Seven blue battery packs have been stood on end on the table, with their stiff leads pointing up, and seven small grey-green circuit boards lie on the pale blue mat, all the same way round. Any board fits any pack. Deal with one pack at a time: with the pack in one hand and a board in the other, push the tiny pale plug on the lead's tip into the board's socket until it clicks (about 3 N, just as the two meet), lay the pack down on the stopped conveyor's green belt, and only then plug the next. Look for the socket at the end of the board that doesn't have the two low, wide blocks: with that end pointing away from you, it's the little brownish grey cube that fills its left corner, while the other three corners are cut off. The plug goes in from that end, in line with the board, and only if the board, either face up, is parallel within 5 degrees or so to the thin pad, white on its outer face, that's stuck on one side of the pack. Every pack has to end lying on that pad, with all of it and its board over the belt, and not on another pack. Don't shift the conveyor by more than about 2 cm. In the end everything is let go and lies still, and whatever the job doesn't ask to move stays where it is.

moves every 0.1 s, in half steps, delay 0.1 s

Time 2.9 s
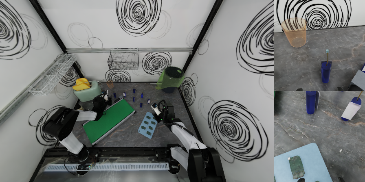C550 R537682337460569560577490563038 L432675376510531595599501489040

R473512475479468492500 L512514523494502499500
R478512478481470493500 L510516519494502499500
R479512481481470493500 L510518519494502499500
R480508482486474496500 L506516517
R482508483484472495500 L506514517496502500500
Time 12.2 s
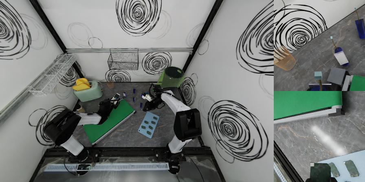C550 R515667334440579488567558546023 L451670369520526595584545470018

R440398472459516527490 L528420459531512527490
R446410478467512525490 L518430464527508520490
R442404476463514527490 L525426461528510523490
R439398474456518528490 L525428461529512526490
R446410478466514527490 L518438469525508521490
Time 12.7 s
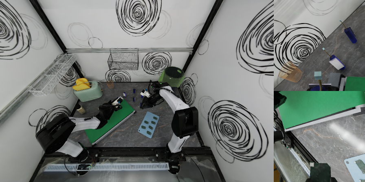C550 R507654334431570479565572525023 L458662360526518595571563468018

R442410476463514527490 L521438468526510522490
R439410474458516529490 L520442470529512526490
R428412477454520531490 L523444465530516531490
R423418477451522534490 L525438464532518532490
R426436476449522533490 L524436470534518533490
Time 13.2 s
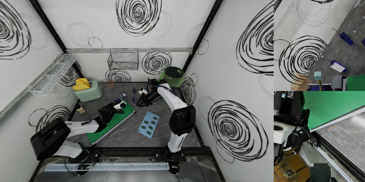C550 R500646333424559474561579503023 L462659354531515594556577469018

R431450479451522534490 L524440475534520533490
R450456483465516528490 L517450482528514523490
R453452489483510525490 L512456486521510512490
R456442493500504523490 L511456488517508503490
R456444488506498522490 L509456489514506496490
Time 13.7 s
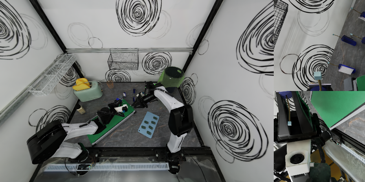C550 R492647331416545471553579470023 L465655351537511592536590475018

R460448486507496520490 L508456491513504494490
R467450486505496519490 L508456491511504493490
R470452488505496519490 L507458492511504493490
R471454490506496517490 L503458495511502493490
R469454489506496517490 L503458495511502493490
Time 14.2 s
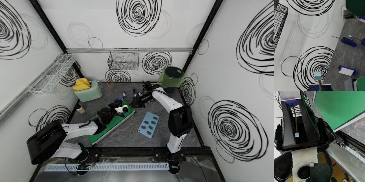C550 R487647332415544472551580469023 L466655350538511592534591475018

R473456487506494517490 L503460495511502493490
R477456484504494516490 L503462495510502494490
R481454485504494516490 L502474497507502495490
R484456484504494516490 L503488499
R484458484505494515490 L502492501
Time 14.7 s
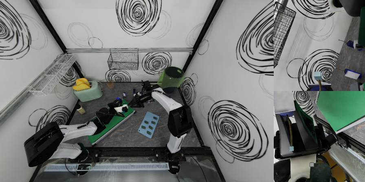C550 R485647333414543473550581469023 L466651349539506592536591479018

R484458484505494515490 L502494501
R488460484505494512490 L502496501
R494464487506496510490
R497472494505498507490
R499482497504498505490
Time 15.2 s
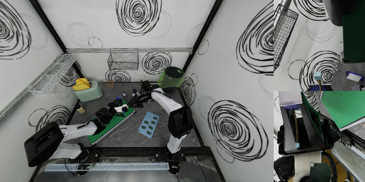C550 R483643331413539471547583471023 L467650349540504592537591480018

R497492501
R498498503
hold
hold
R500506500
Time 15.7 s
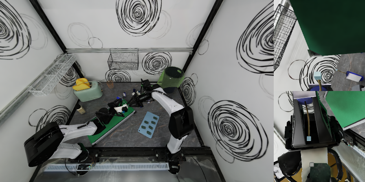C550 R483641331412538471545585472023 L467650349540504592537591480018

R500506500
R500506500
R501506503
R501506503
R501506503
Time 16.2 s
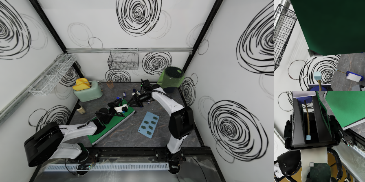C550 R483641331412538471545585473023 L467650349540504592537591480019

R501506503
R501506503
R501506503
R499504502
hold
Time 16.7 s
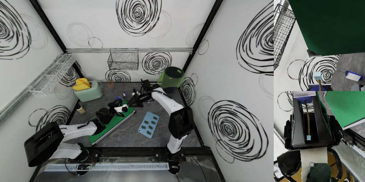C550 R483641331412538471545585472023 L467650349540505592537591479019

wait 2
R502500504 L504500498
R505500507500504500490 L507500495
R505500507 L511500493500502500490
R506500506 L515500490500504500490
R504500505 L513500489
R503500502 L512502491500504500490
R502506504 L508502493
